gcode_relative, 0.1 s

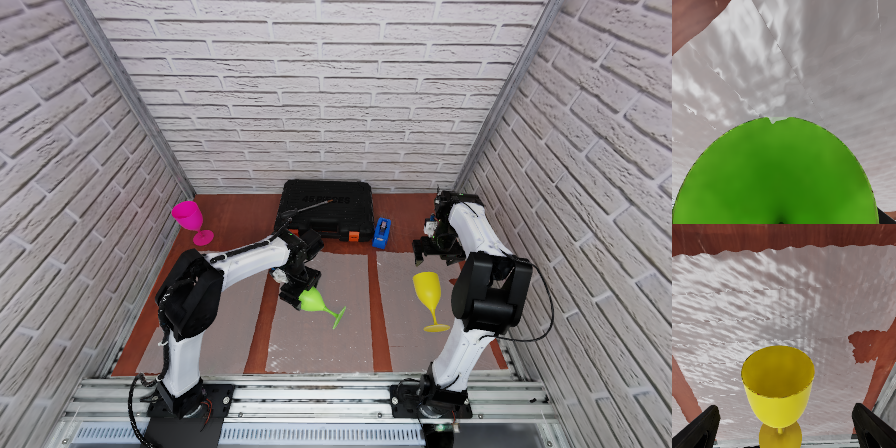R 350 -367 120, -7 -3 -100, 0 -100 3, 94. L 267 33 41, -18 -15 -97, 85 -52 -8, 80. Camera -52 -54 805, 63 -1 -78, 0 -100 1

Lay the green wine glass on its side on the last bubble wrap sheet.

T1 G91 G1 X0.0 Y0.0 Z0.0 A0.0 B0.0 C0.0 S94.2
T2 G91 G1 X0.0 Y0.0 Z0.0 A0.0 B0.0 C0.0 S71.0
